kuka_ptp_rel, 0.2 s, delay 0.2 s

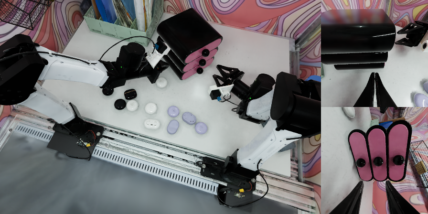R joints -3 110 28 68 -57 -94, 370 -183 89, 58 81 -13, 19 2 98, 45. L joints -40 86 35 26 2 1, 318 28 121, 67 -61 -43, -67 -74 1, 0. Camera -96 -66 696, 38 10 -92, 28 -96 0

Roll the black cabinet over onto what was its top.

R: PTP_REL {A1 0.74, A2 1.09, A3 -1.43, A4 3.44, A5 1.00, A6 -0.63}
R: GRIP(46.0)
L: PTP_REL {A1 1.01, A2 0.07, A3 0.21, A4 0.10, A5 2.52, A6 1.23}
